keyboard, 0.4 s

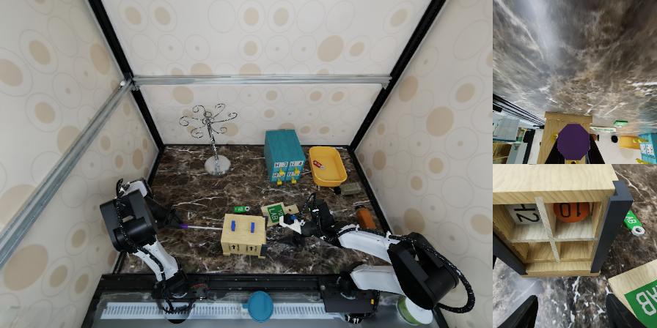R 141 805 317, -85 51 7, 10 3 99, 62. L -273 810 354, 58 81 -11, 5 10 99, 17. Camera 883, 0 76 65, 100 -1 0

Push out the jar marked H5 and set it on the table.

R> x1 L> x17
